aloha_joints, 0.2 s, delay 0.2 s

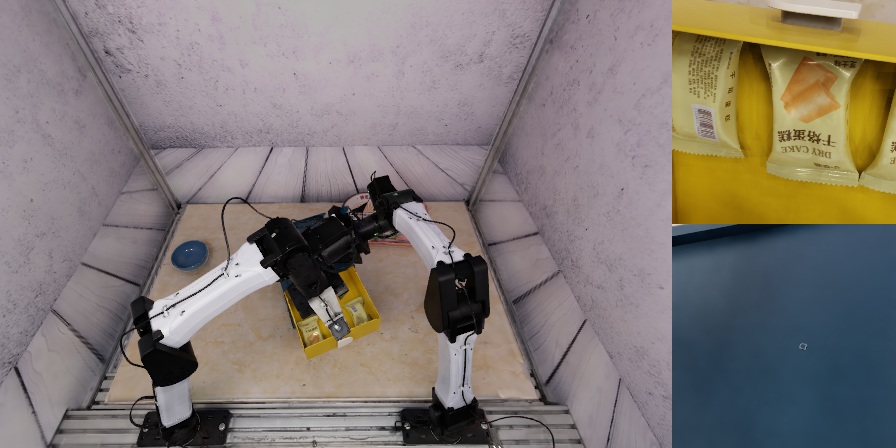R joints 17 115 106 -64 -58 -72, 375 -44 235, -9 85 -51, 99 12 4, 86. L joints -59 109 123 -90 4 94, 197 -32 261, 7 -24 -97, -46 85 -25, 56. Camera -126 -58 892, 66 0 -75, 0 -100 -1
[-1.030, 1.907, 2.144, -1.568, 0.066, 1.633, 0.65, 0.299, 2.014, 1.855, -1.115, -1.006, -1.255, 1.00]

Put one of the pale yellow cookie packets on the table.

[-1.061, 2.057, 2.098, -1.565, 0.061, 1.595, 0.64, 0.297, 2.053, 1.843, -1.146, -0.946, -1.241, 1.00]
